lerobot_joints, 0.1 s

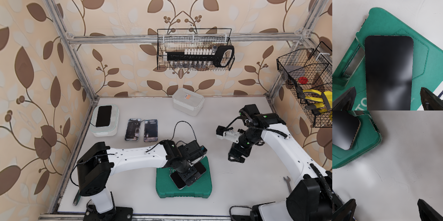R joints 12 80 71 -72 -11 -51, 247 -219 159, 10 22 -97, 90 -44 0, 91. L joints -63 95 69 -45 -4 -11, 175 -21 96, 21 -26 -94, -79 -61 0, 90. Camera -176 18 893, 66 7 -75, 7 -100 -4
{"right_j1.pos": 12.2, "right_j2.pos": 79.5, "right_j3.pos": 70.6, "right_j4.pos": -72.5, "right_j5.pos": -10.6, "right_j6.pos": -50.8, "right_grip.pos": 99, "left_j1.pos": -63.2, "left_j2.pos": 95.4, "left_j3.pos": 69.2, "left_j4.pos": -45.2, "left_j5.pos": -3.9, "left_j6.pos": -11.0, "left_grip.pos": 99}

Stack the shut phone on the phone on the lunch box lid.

{"right_j1.pos": 12.2, "right_j2.pos": 79.5, "right_j3.pos": 70.6, "right_j4.pos": -72.5, "right_j5.pos": -10.6, "right_j6.pos": -50.8, "right_grip.pos": 100, "left_j1.pos": -63.3, "left_j2.pos": 96.0, "left_j3.pos": 65.9, "left_j4.pos": -40.2, "left_j5.pos": -4.6, "left_j6.pos": -11.1, "left_grip.pos": 100}
